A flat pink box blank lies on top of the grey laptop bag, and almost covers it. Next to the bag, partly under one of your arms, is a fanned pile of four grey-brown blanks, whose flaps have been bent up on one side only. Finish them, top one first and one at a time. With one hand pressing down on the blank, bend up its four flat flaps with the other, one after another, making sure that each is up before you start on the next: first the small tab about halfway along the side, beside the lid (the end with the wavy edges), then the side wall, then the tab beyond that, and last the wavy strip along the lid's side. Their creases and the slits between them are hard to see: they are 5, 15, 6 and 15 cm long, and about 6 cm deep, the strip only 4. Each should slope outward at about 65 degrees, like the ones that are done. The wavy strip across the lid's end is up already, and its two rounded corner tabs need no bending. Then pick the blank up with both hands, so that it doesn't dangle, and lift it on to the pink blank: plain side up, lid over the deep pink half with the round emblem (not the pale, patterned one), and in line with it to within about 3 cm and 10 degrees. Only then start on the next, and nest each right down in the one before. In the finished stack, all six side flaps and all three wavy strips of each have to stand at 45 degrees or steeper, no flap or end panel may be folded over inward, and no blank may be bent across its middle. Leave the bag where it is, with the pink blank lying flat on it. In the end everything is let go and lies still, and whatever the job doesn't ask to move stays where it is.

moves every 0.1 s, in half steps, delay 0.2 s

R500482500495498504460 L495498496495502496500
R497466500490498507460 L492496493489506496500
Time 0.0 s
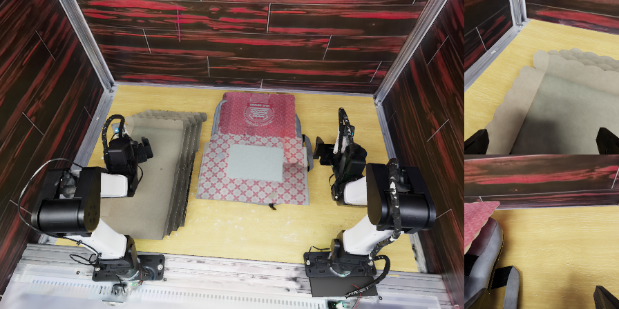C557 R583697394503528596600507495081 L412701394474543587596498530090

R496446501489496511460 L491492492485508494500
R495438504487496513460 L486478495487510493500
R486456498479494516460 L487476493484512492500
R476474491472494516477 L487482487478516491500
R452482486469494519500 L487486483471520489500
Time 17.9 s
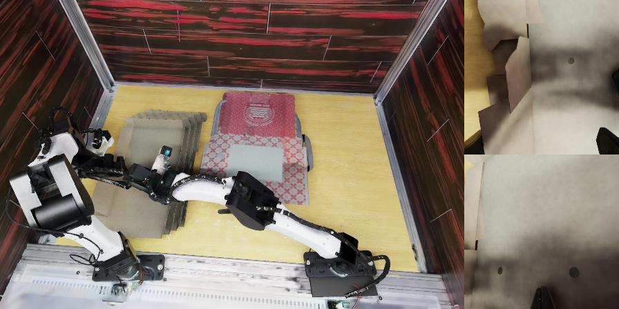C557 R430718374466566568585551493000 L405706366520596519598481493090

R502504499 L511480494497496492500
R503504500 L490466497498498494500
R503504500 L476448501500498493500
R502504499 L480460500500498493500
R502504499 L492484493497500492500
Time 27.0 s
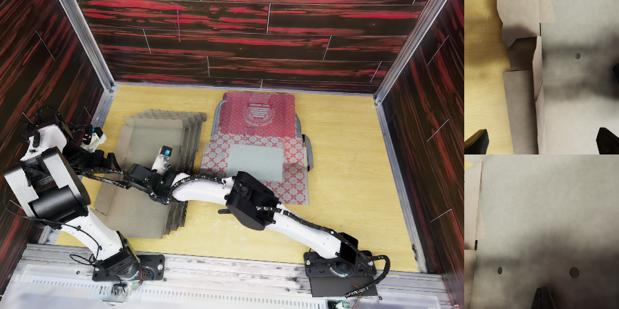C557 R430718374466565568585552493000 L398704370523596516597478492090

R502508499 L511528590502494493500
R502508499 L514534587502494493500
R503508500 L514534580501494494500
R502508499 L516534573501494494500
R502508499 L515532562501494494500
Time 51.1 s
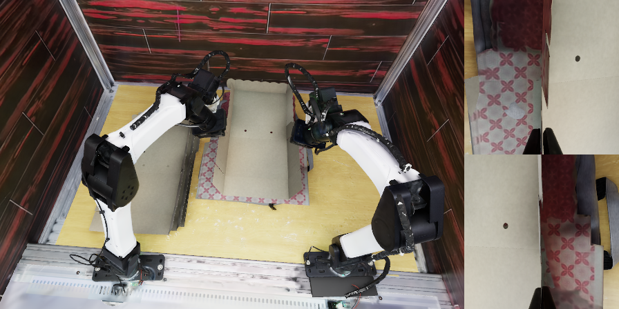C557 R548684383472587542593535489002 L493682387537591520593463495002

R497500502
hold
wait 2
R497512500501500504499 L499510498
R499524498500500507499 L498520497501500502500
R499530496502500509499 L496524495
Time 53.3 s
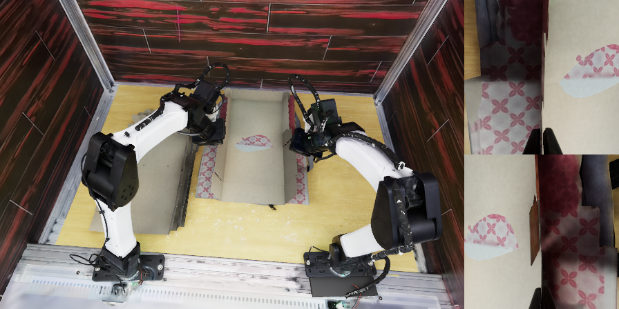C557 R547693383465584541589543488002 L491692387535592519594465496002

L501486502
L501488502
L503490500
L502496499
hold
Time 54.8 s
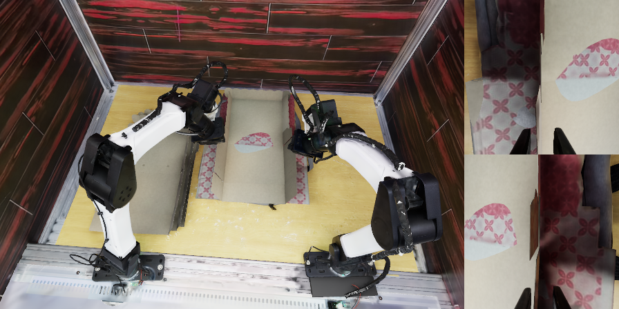C557 R548693382466584541591541492020 L491690387537591520593464494017

R527430469 L472430483
R535408460 L464404480
R527430469 L475422484
R513466477 L485454484
R502502483493496500500 L495492486494502502500
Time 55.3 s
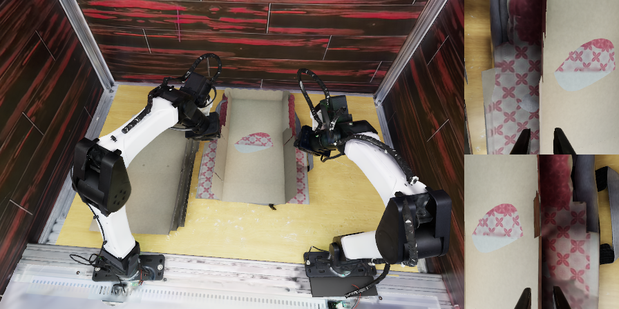C557 R552680379466582545590543489020 L487678386537590523593463495017

R500512490493496500500 L500508490492502503500
R499508496 L502506496494502502500
R499506498 L503506498
R500506500 L504504502
R501506502 L504506502
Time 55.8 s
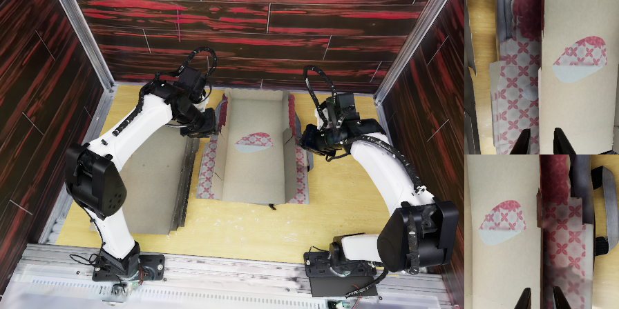C557 R552680376465583543590543490020 L485676383537590521593463496017

R501504502 L504508502
L501512502
L501508502
hold
hold
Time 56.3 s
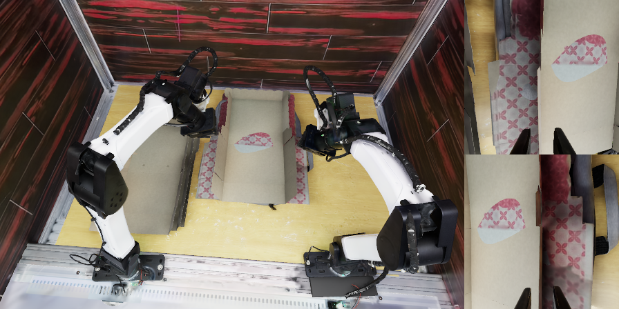C557 R552680376465584542590543490020 L486677384537591520593463496017

hold
hold
R470500503502500499480 L473502498501500502540
R441498505503502500480 L447508493501500502540
R419496509504504499492 L424512490502498503540
R415494514507508500500 L412508484504500502533
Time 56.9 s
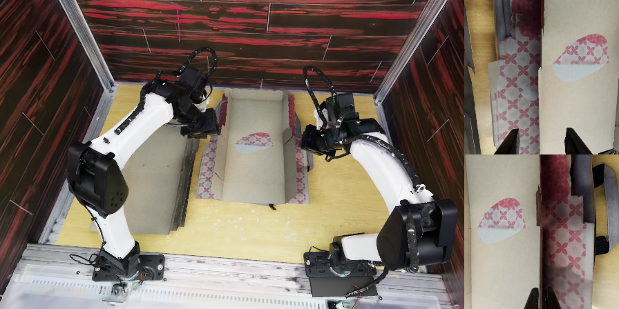C557 R549681376464584541590543491000 L484678384536591519593464496057

R419490522508512501500 L418494485508502501524
R421484528512516503500 L422490487510504500508
R419478529515516503500 L423496486508504501500
R417478530515516503500 L422502484508504501500
R417476530514516502500 L421504482507504502500
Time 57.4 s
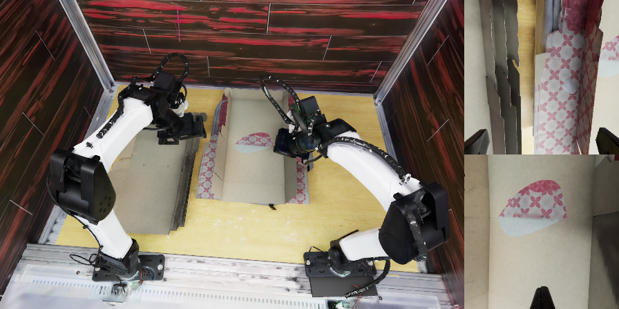C557 R528683375463584540590542494000 L464682382533592520594467499089

R416478532514516505500 L422506484507506502500
R416478529514516505500 L423506486508506501500
R418478528514516505500 L425508484506506501500
R415478527514516505500 L425510484506506501500
R415478527514516505500 L427510487507506502500
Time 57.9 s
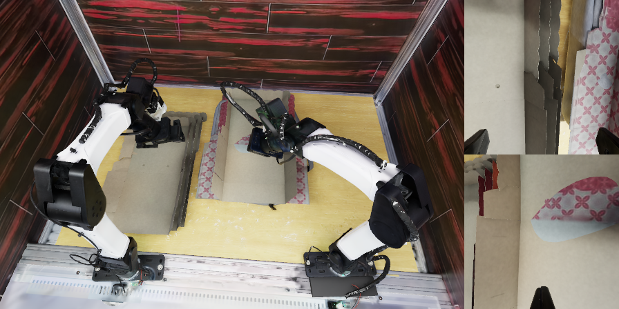C557 R510682376464583543590543494000 L447685381531593521595468499089

R415480524514514505500 L428514485507508502500
R415480524514514505500 L430514488507508502500
R414480523512514503500 L428516492507508502500
R414480523514514505500 L431518495507506502500
R413482521512514503500 L431524495504506502500
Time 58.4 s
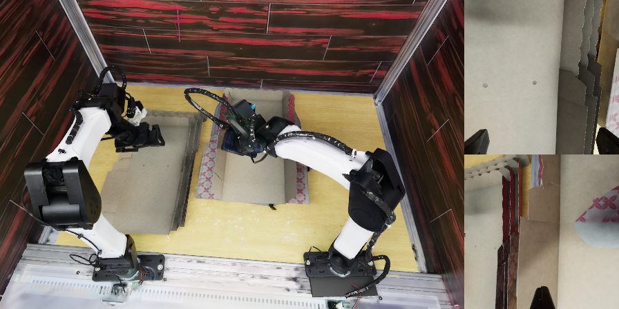C557 R494681378464581547590544494000 L432688380529593522595470499089

R416486519511514501500 L432532497501506502500
R418488518511514501500 L432538499500506500500
R423494514510514500500 L430542501501506502500
R424500510510514500500 L427538503503506500500
R432502509509514498500 L432534504504508502500
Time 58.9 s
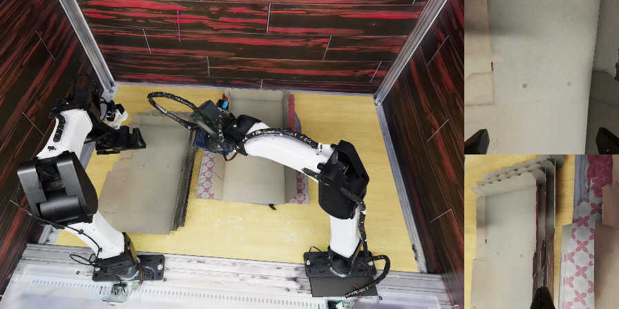C557 R473680380463577551588546495000 L415693381527593524596472499089

R432514504509512498500 L431532505504506502500
R434520500507512500500 L429528509505506504500
R439524499506512498500 L431522512507506502500
R441536495506512498500 L456514511506506501500
R446542491506510498500 L482506506504506499500
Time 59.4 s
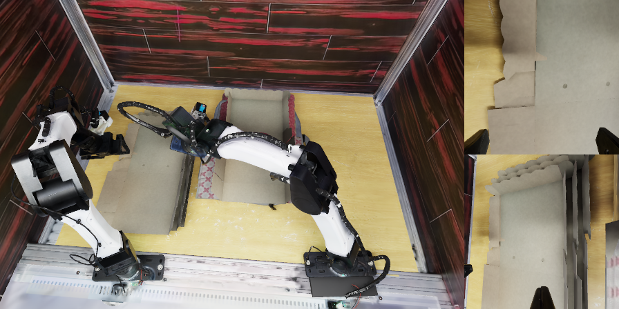C557 R457684380463576554588547494000 L400700381525594523597474499089

R453546488506510498500 L501498504504506499500
R468532494507510500500 L505496504
R472522499508510501500 L505496504
R474514502510510503500 L505496504
R470510503509510506500 L504496502
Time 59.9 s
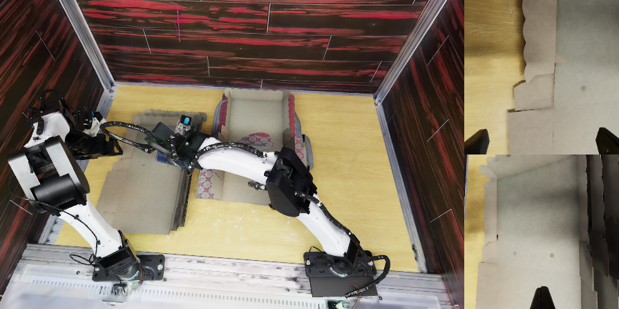C557 R450693376466577553590544494000 L398701382525594524597475497089

R473514501509510506500 L504496502
R476514501508508504500
R480510503508508504500
R481506505508508504500
R481506502508508504500
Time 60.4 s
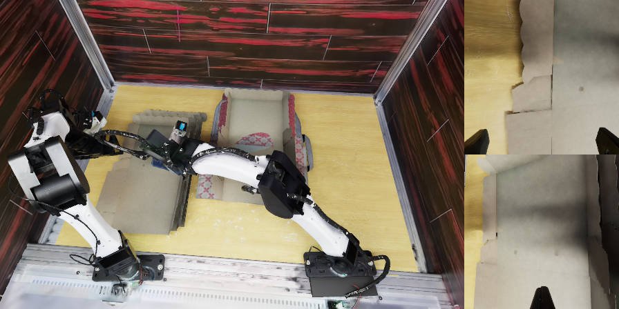C557 R446697375465576554589545494000 L398701382526593525596474496089

R481506502508508504500
R481504502508508504500
R485502504507508502500
R491498504507508502500
R495496506508508501500
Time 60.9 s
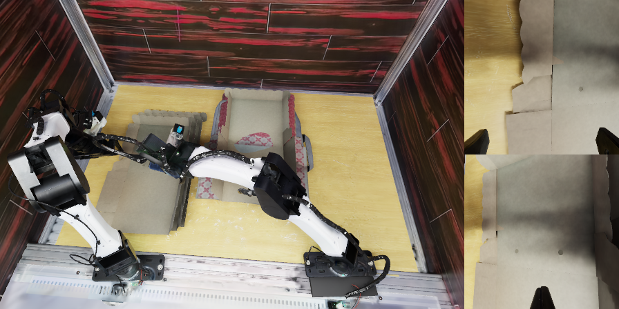C557 R444699374465576555589546493000 L398701382526593525596474496089

R498496504508508501500
R498496504508506501500
R498496504506506501500
R497498502506506501500
hold
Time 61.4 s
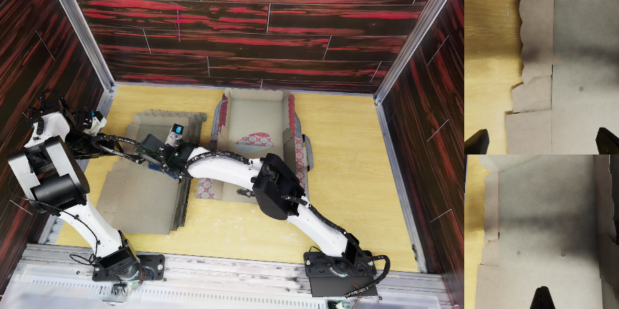C557 R443698375466575557588546493000 L398701382526593525596474496089

R498502504
hold
R498498504
R498496501
hold
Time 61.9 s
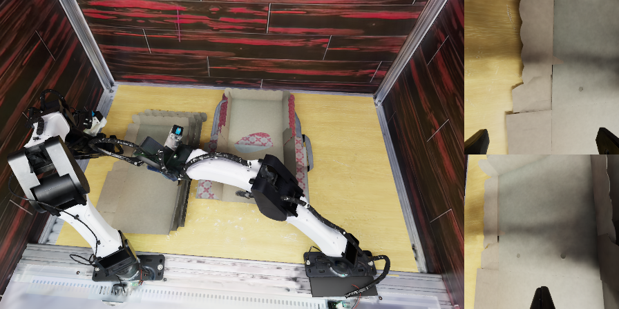C557 R443698375467574559588546492000 L398701382526593525596474496089

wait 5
R484524505 L503520498497500502500
R467548513 L506540498494502505500
R460562513 L508552497492502506500
R469580509 L507564492488502507500
R479576506 L501568492486500508500
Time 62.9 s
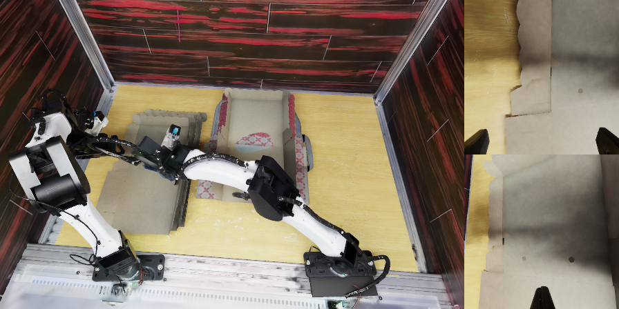C557 R439702377466573559587548492000 L400703382526593525597475494089

R484560505 L498572491486500508500
R484536505 L498564491486498505500
R487526503 L498564491488498504500
R488520501 L501560492490498503500
R490522500 L503560490491498502500
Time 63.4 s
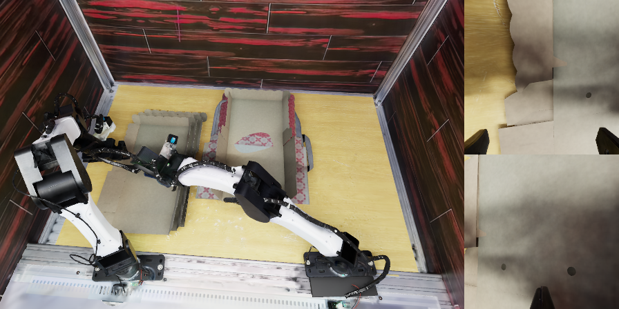C557 R436715378468574559589545492000 L401709382523595522597478493089

R494526499 L501558489490498500500
R498524497 L500548490490498500500
R499526496 L498544491490498500500
R502528493 L499544488490498500500
R505534494 L502548486490498500500
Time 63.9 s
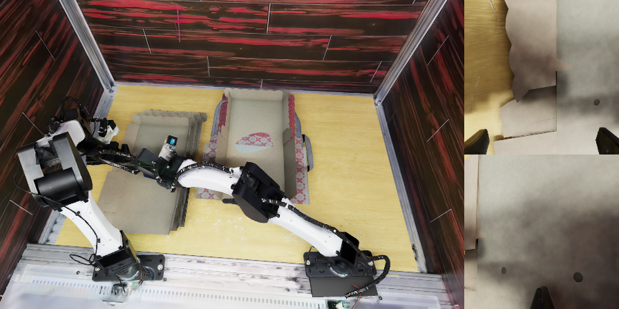C557 R435716379466573559588548492000 L402713383522595522598479493089

R508542491 L502550483488498501500
R508538491 L501546484488498501500
R508532491 L500540487490498500500
R507526492 L497536487490498500500
R507522492 L499534486489498499500
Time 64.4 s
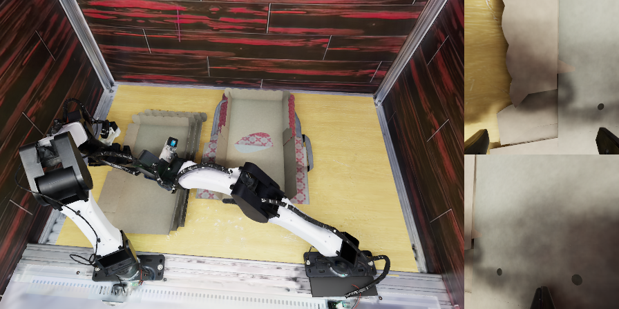C557 R435719379466573560587548492000 L402716383522595523598480493089

R507520492 L498534484489498499500
R507522492 L499534483489498499500
R507520492 L499530486490498500500
R507520492495498496500 L497518490493498500500
R507520492495498496500 L496506498
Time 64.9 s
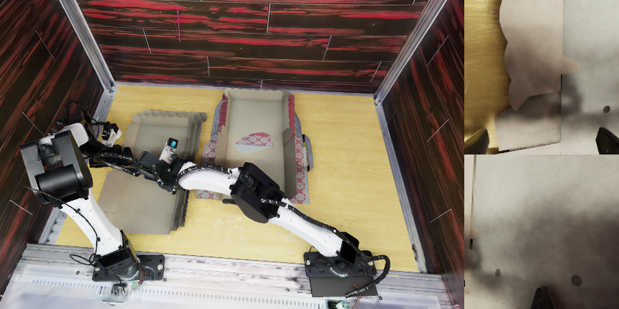C557 R435719379466572561587548492000 L403720381522596519598479494089

R507518492494498495500
R507518492494498495500
R507518492494498495500
R507518492494498495500
R507518492494498495500
R507518492494498495500
R507516492494498495500
R507516492495498494500
R505514494496498495500
R504514495
R504514495
